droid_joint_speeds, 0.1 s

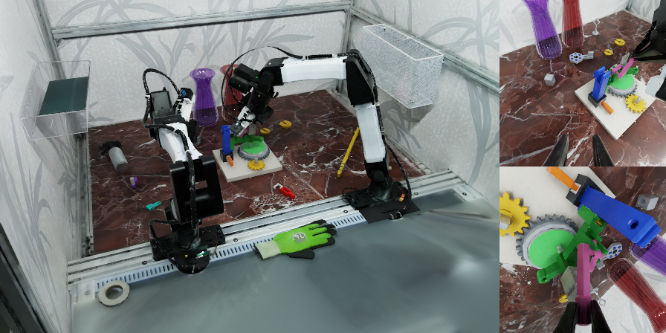R joints 54 109 98 -56 22 -77, 319 13 166, 51 5 -86, 69 58 44, 13. L joints 3 42 38 -32 35 21, 251 220 217, 70 -53 -48, -61 -80 1, 23. Camera -805 397 861, 76 -26 -60, -32 -95 0

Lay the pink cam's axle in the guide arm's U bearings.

[0.00, 0.00, 0.04, -0.03, 0.01, 0.00, 1.00, 0.00, 0.00, 0.00, 0.00, 0.00, 0.00, 0.76]
